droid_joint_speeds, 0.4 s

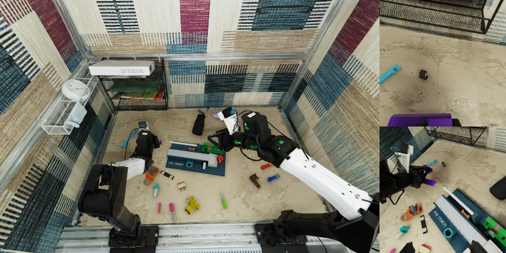R joints 37 73 71 -27 -14 14, 297 -32 304, 53 70 -48, 63 -70 -33, 52. L joints -9 91 39 27 -13 -13, 439 275 122, 90 9 -43, 15 -98 10, 18. Camera -109 69 863, 63 0 -78, -2 -100 -1

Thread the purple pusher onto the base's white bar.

[0.00, 0.00, 0.00, 0.00, 0.00, 0.00, 0.41, -0.22, 0.01, -0.33, 0.63, 0.14, 0.30, 0.86]
